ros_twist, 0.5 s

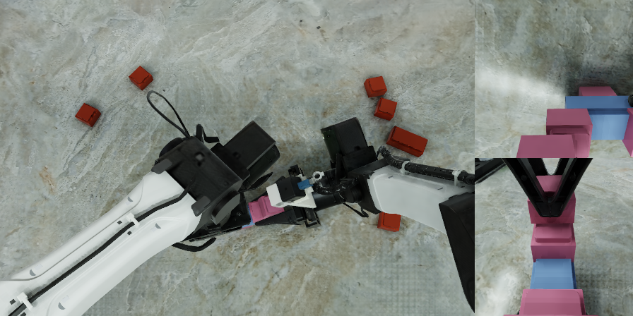R 272 -41 36, -22 93 -30, 97 22 -2, 31. L 253 37 87, -2 1 -100, 22 -98 -1, 31. Camera 152 2 742, 29 -1 -96, -4 -100 0

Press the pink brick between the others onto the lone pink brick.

right_twist: {linear: {x: 0.000, y: 0.000, z: 0.000}, angular: {x: 0.00, y: 0.00, z: 0.00}}
right_gripper: {position: 0.000}
left_twist: {linear: {x: -0.001, y: -0.001, z: -0.005}, angular: {x: 0.00, y: 0.00, z: 0.00}}
left_gripper: {position: 0.000}
